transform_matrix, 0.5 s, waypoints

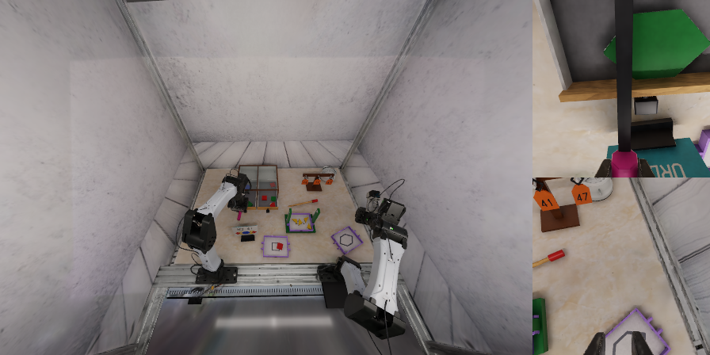R 217 -397 253, 68 -20 -70, -27 -96 1, 21. L 294 203 139, -3 0 -100, -8 -100 0, 16. Camera -117 59 902, 65 -1 -76, -1 -100 0
right matrix: 0.680 -0.266 0.684 0.217 -0.181 -0.964 -0.195 -0.397 0.711 0.009 -0.703 0.253; gripper: 0.021
left matrix: 0.996 -0.085 -0.026 0.294 -0.085 -0.996 0.000 0.203 -0.026 0.002 -1.000 0.139; gripper: 0.016

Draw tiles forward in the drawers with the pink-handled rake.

right matrix: 0.683 -0.259 0.683 0.218 -0.178 -0.966 -0.188 -0.397 0.709 0.007 -0.706 0.251
left matrix: 0.998 -0.016 0.064 0.369 -0.016 -1.000 0.010 0.193 0.063 -0.011 -0.998 0.126; gripper: 0.000
